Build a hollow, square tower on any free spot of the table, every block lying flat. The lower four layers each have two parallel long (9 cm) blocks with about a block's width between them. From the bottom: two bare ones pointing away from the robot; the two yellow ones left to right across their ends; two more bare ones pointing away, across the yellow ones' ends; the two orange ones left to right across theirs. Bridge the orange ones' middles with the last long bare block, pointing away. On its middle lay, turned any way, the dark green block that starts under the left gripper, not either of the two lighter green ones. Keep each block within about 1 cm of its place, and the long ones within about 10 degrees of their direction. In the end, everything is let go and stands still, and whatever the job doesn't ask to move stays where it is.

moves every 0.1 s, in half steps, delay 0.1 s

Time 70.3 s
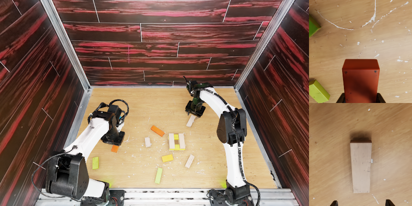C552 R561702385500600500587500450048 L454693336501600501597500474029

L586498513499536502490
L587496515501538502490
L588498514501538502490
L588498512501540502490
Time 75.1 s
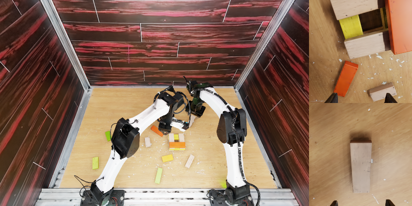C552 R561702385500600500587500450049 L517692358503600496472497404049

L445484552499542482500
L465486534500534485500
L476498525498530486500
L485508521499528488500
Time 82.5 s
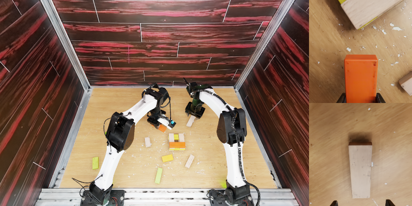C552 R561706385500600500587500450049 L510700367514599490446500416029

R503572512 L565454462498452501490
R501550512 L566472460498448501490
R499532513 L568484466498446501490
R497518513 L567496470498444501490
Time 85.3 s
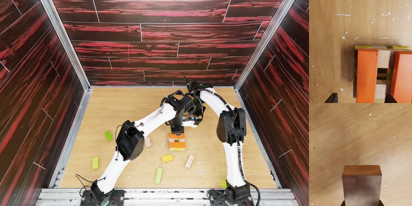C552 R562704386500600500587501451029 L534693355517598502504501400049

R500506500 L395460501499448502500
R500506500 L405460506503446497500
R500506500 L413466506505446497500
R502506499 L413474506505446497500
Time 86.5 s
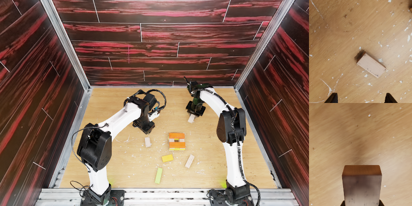C552 R562704386500600500587500451029 L489690356508599507574499433049

R500506500 L409484501504448499500
R500506500 L408486497502448499500
R500506500 L408484497502448499500
R500504500 L408486497502448499500
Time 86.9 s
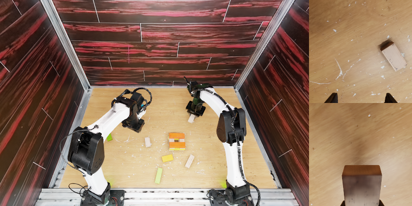C552 R562704386500600500587500451029 L475689357505600508590499456049

R500504500 L407486493502450501500
R500504500 L409488491502450501500
R500504500 L409488491501450502500
L409490491501450502500
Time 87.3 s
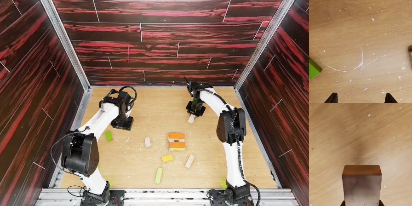C552 R562704386500600500587500451029 L460689358502600509598499481049

L409494491501450502500
L410502486500450500500
L416506487500452500500
L441502489502466501500
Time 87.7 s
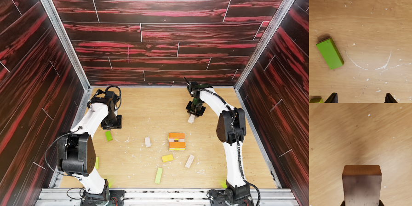C552 R562705386500600500587500451029 L446690358500600508600500508049

L456510491502470501500
L465516493502474501500
L463520493502472501500
L464518495502474501500
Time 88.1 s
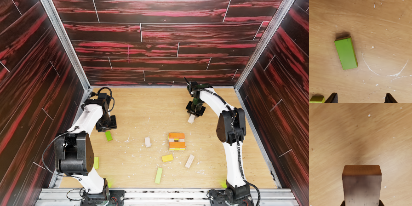C552 R562705386500600500587500451029 L439693357498600507597500524049

L474518494501480502500
L482520494501484502500
L488522493498486501500
L487524491498486501500
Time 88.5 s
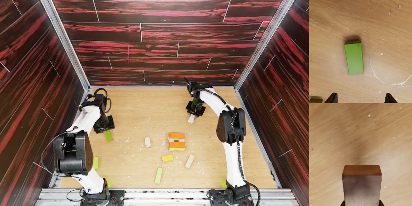C552 R562705386500600500587500451029 L436695358498600509594499534049

L487524491496486501500
L487524491496486501500
L490520492497488503500
L491514490499492502500
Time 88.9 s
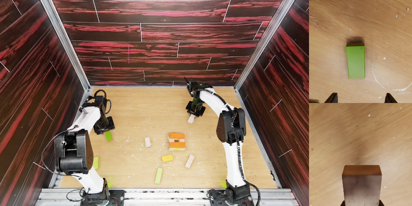C552 R562705386500600500587500451029 L435698358498600508592499539049

L491508490499494502500
L493506489
L493504489
L493504487
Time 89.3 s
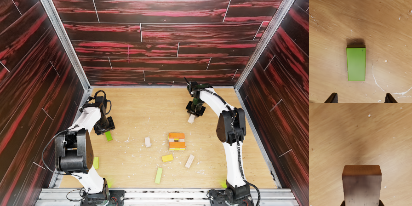C552 R562705386500600500587500451029 L435699358497600508591499541049

L493502489
L494498493
L497496497
L499496498
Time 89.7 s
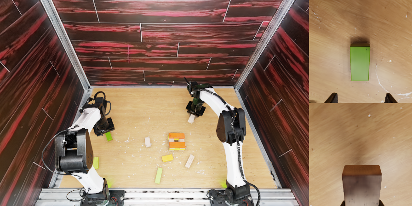C552 R562705386500600500587500451029 L434700357496600507591500542049

L499496498
L500494500
L502494499
L500496500
L500496500
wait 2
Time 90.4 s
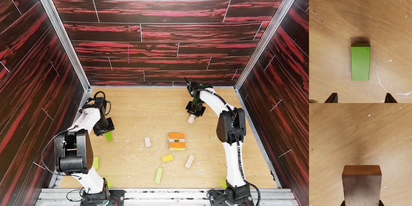C552 R562705386500600500587500451029 L434700357496600508591500542049

hold
R497482497500494500490 L496514507
R497464495500490500490 L493528514
R487442483500484500490 L492552517
R477422475501476502490 L494576516498504499500
R466424455501472502490 L497586511
R455424439502470501490 L497580511
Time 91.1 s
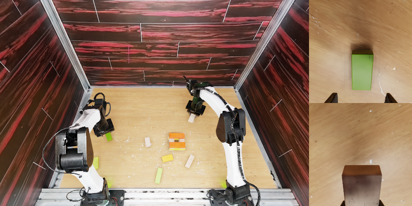C552 R561701384501600498589499455029 L433706358496600507590500543049

R451430430505470503490 L500558515
R451442424505472503490 L500540516
R452458426503474503490 L502528514
R451470432505474503490 L502522508
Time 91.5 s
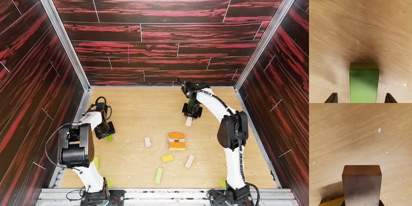C552 R553694374501600497595498468029 L433712358496600508590500543049

R448474437505474505490 L501522504
R448474437507474504490 L502522499
R447472439510474506490 L502522499
R447472439510474506490 L501522498
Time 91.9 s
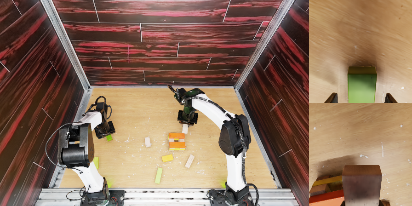C552 R545694362503600496598497480029 L432713359496600509590500543049

R449478439508476506490 L501520498496502499469
R449484441508476506490 L502512499498502501469
R458504449508478506490 L502476501500500500482
R465518460508478506490 L502444501500500500490
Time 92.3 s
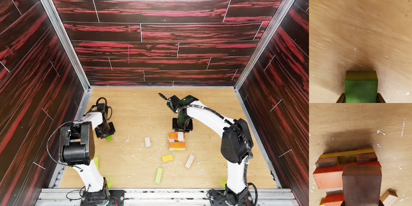C552 R537695351503600496600497493029 L432715359496600507591500542029

R476524479508486508490 L502422501500500500490
R485524498508490508490 L502404506504500501490
R488510509511494510490 L502420506
R488500509508496508490 L504446499
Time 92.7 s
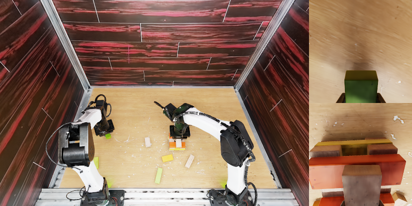C552 R535702346503600496600497499029 L432708360496600507591501542029

R491500506506496507490 L503468495
R492498502503496505490 L503476497
R494498500503496505490 L502474501
R496498499503496503490 L503474503
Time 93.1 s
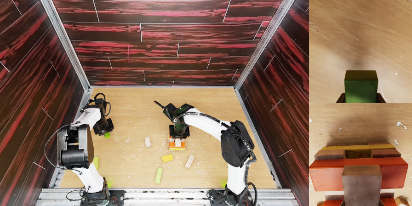C552 R534702348502600499600498499029 L432706359496600506591501542029

R496498499503496503490 L502474508
R496496499503496503490 L503478510
R496496499501496504490 L502488506
R496496499
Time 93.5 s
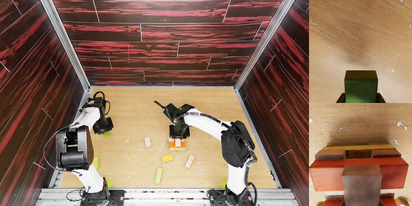C552 R534702348501600499600499500029 L432703360496600508591500542029

R496498499501496502521
R496498499501498502521
R498470499501500502515
R499438498
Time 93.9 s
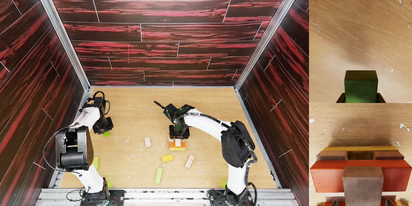C552 R534703348501600500600499501048 L432702360496600508591500542029

R503414497
R507398494
R535414476
R562434461
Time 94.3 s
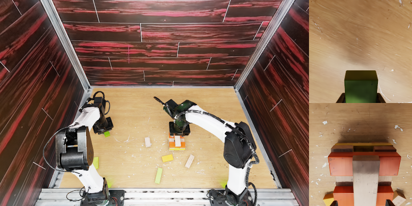C552 R533693348499600502600501502049 L432702360496600508591500542029

R580458450495502497500
R588476450493502496500
R587488452495502495500
R581492454
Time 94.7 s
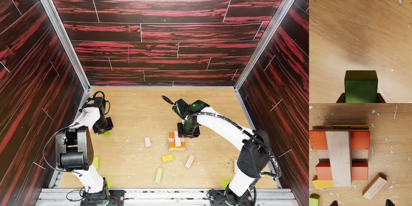C552 R544687342499600501600501502049 L432702360496600508591500542029

R579494455
R576492459
R575494462
R571496463
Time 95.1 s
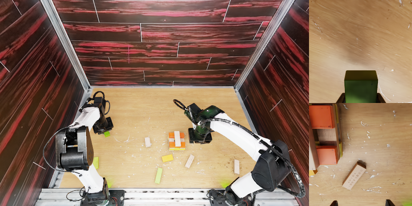C552 R556687334500600500600500501049 L432702360496600508591500542029

R551496474
R542498479
R538500480
R541502477
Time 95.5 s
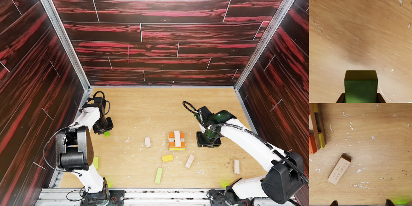C552 R564687330500600501600500502049 L432702359496600508591500542029

R536498480
R524496488
R520500489
R518504489
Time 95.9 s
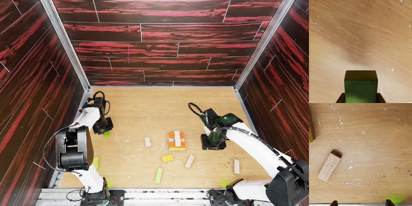C552 R569687327500600501600500502049 L432703359496600508591500542029

R521506486
R520504489
R518504491
R517504494
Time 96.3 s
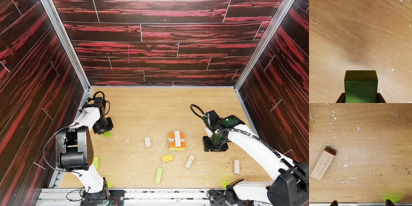C552 R571689325500600500600500502049 L432703359496600508591500542029

R512502497
R508498498
R504496499
R504496499
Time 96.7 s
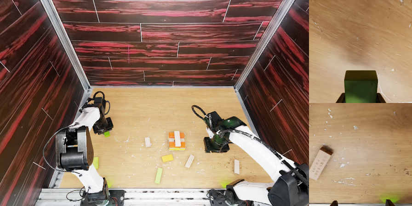C552 R573690325500600500600500503049 L432703359496600508591500542029

R504496499
R504496499
R504496499
R503496497
R501496498
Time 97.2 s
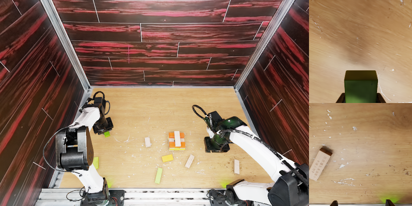C552 R573690325500600501600500502049 L432703359496600508591500542029

R501496498
hold
hold
hold
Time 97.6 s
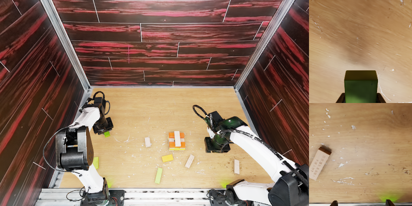C552 R573689324500600500600500501049 L432703359496600508591500542029

hold
R499498502
R499498502
R499498502 L502480499500506500490
R499498502 L504460499500510500490
R499498502 L515436500500518500490
L527410507504526499490
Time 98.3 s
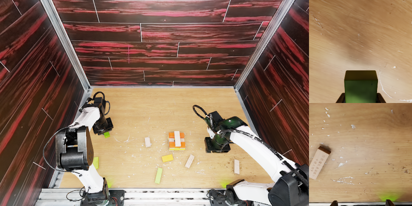C552 R574689324500600500600500501049 L432702358496600505591501541029

L547406506506530498490
L561412496504532499490
L573434487501530498490
L581450485499528498490
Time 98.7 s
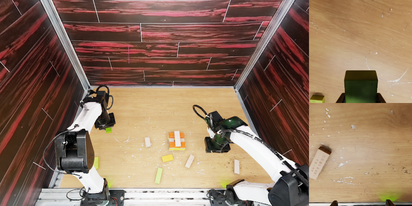C552 R573689324500600500600500501049 L439690359497600508596501529029

L583464486501528498490
L586470490503526497490
L585474494505524497490
L586474496507520496490
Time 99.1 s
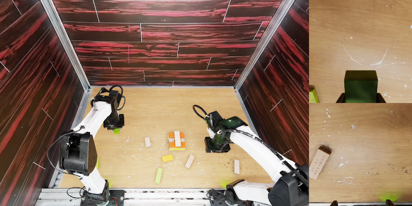C552 R573689324500600500600500501049 L453688356497600505599502513029

L586474498507520496490
L587476500507520496490
L587480500507520496490
L587484500505520497490
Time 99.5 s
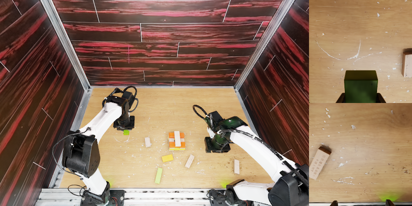C552 R573689324500600500600500501049 L466686354499600507600501500029

L587490500501520498490
L587494500501520498490
L587494500501520498490
L586494498501520498490
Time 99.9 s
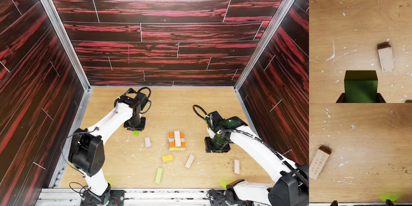C552 R573689324500600500600500501049 L480686353501600508599500488029

L588492498501520498490
L588492498502520499490
L588494496502522499490
L588494496502522499490
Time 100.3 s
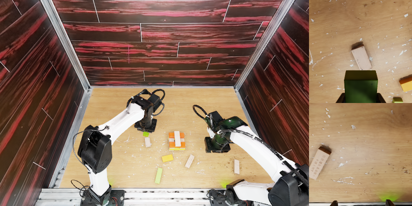C552 R573689324500600500600500501049 L494686351502600508597500475029

L586494496500522500490
L586494496500522500490
L585496494500522500490
L584496490500524500490
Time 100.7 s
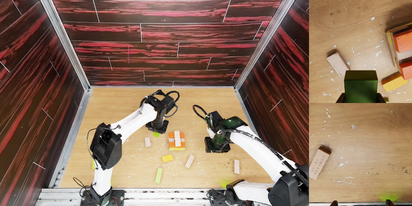C552 R573689324500600500600500501049 L508685351503600508593500464029

L586498488500524500490
L586498490500526500490
L586504488498526501490
L584508488498528501490
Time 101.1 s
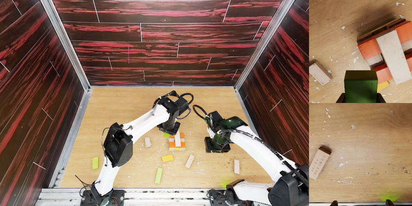C552 R573689324500600500600500501049 L522685349505600508589500454029

L569528488499526502490
L557546487497526503490
L532552489497520503490
L522550498499514498490
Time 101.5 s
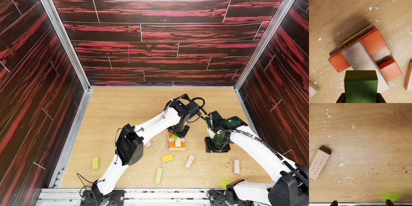C552 R573689325500600500600500501049 L532690347503600507583501444029

L516536504501510496490
L514526505501508496490
L519506508502506493490
L516502506502506493490
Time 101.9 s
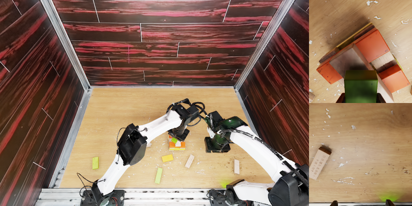C552 R573689325500600500600500501049 L533696347502600506582502442029

L511502503501506496490
L511502501501504496490
L508502500
L508502500
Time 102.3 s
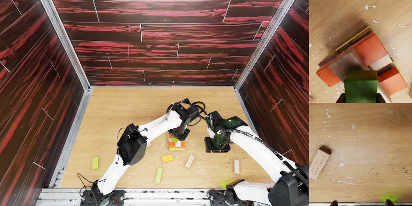C552 R573689325500600500600500501049 L533696347503600506581501442029

L508500500
L506498500
L504498499499502498522
L504500499499502498522
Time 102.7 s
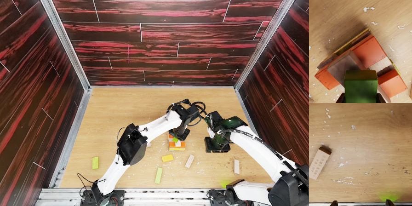C552 R573689325500600500600500501049 L534696347504600507581501441032

L502474499500502500516
L502448499
L498424501
L493422496500500500500
